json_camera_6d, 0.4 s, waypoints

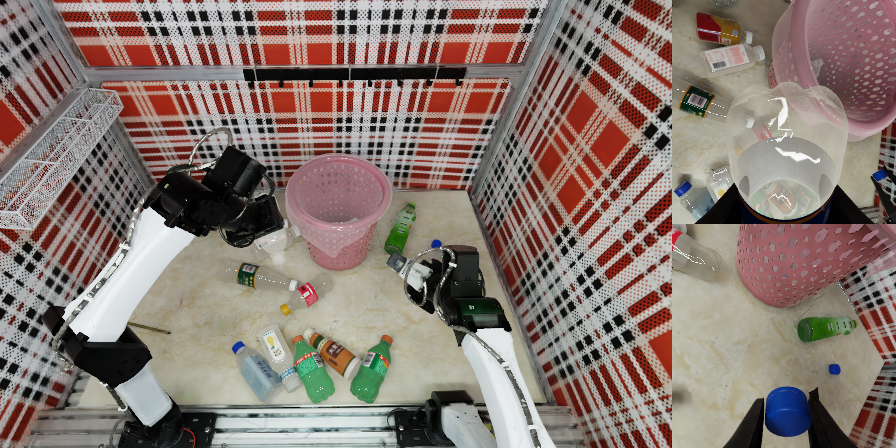R 180 122 778, -26 -11 96, 55 -84 5, 30. L -141 5 707, 27 16 95, 91 -37 -19, 50. Camera 878, 0 -64 -77
{"right": {"position": [0.180, 0.122, 0.778], "rotation": [-0.797, -0.537, -0.276, 0.546, -0.836, 0.053], "gripper": 0.030}, "left": {"position": [-0.141, 0.005, 0.707], "rotation": [-0.319, -0.915, 0.247, 0.909, -0.369, -0.194], "gripper": 0.050}}

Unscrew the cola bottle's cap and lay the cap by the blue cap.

{"right": {"position": [0.271, 0.087, 0.848], "rotation": [-0.355, -0.888, 0.293, 0.933, -0.319, 0.167], "gripper": 0.000}, "left": {"position": [-0.066, -0.092, 0.738], "rotation": [0.028, -0.973, -0.230, 0.887, 0.130, -0.442], "gripper": 0.009}}
